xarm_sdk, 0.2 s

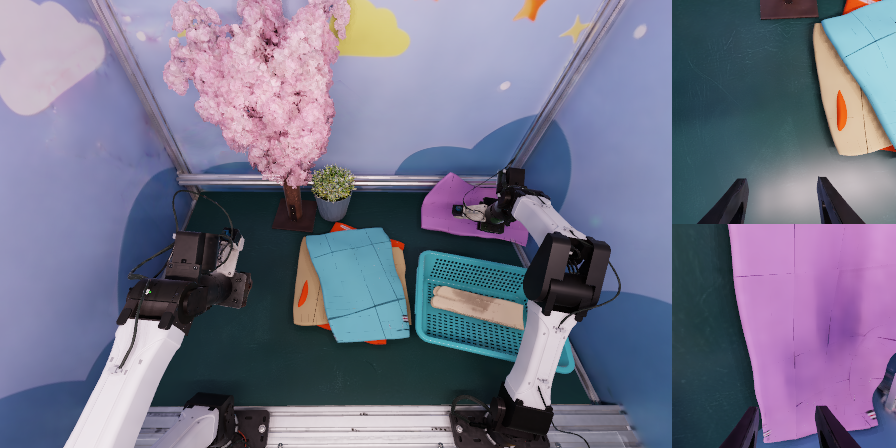R 540 -417 87, 46 -12 -88, 86 -20 47, 43. L 250 277 212, 54 -9 -83, -16 -99 0, 51. Camera -53 66 793, 63 -1 -77, 0 -100 1
right.set_servo_cartesian([540.4, -416.6, 86.7, 151.9, 0.5, 76.4])
right.set_gripper_position(398)
left.set_servo_cartesian([249.9, 277.2, 212.1, 179.8, -33.5, -8.9])
left.set_gripper_position(482)

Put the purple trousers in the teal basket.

right.set_servo_cartesian([536.5, -411.8, 70.3, 153.9, -0.1, 76.9])
right.set_gripper_position(403)
left.set_servo_cartesian([249.9, 277.2, 212.3, 179.8, -33.6, -9.0])
left.set_gripper_position(487)
